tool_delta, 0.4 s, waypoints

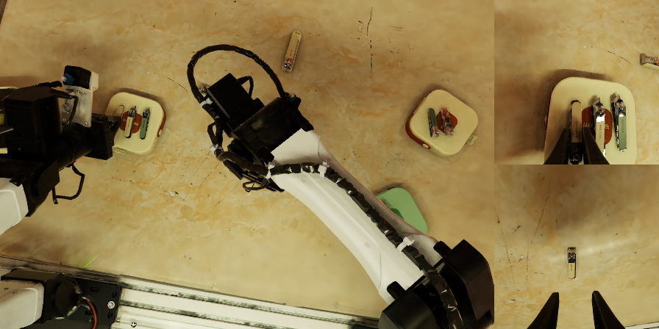R 22 689 118, -1 100 0, 90 1 -43, 32. L -249 720 212, 30 78 55, 95 -23 -20, 11. Camera 767, 0 98 18, 100 0 0

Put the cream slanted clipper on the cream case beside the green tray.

R495496513498500500501 L504502502497505502489
